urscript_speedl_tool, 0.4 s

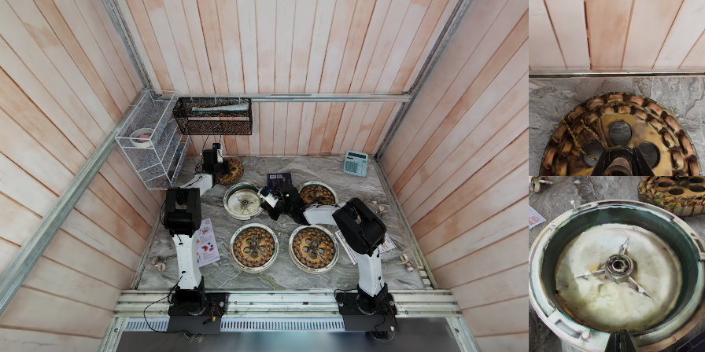R -19 841 519, -76 51 39, 46 0 89, 0. L -216 799 747, 14 54 83, 99 -12 -9, 15. Camera 907, -1 77 64, 100 2 0

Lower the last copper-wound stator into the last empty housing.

speedl(in_tool([0.001, 0.000, 0.000, 0.00, 0.00, 0.00]), a=5) # right
rq_move(255) # right
speedl(in_tool([0.019, 0.003, -0.024, -0.01, -0.11, 0.00]), a=5) # left
rq_move(255) # left
